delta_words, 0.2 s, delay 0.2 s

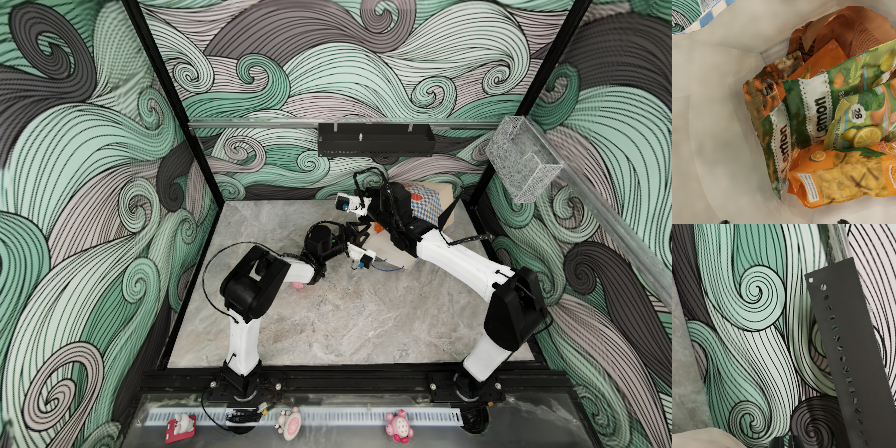R 69 553 603, -45 21 87, 25 -90 35, 4. L 102 685 567, 84 0 54, 0 100 -1, 45. Camera 887, 0 76 65, 100 0 0

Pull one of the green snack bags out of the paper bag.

R right 0 tipaway 0 close 4 L right 35 up 3 away 48 tipaway 4 ccw 2 tipright 3 close 1
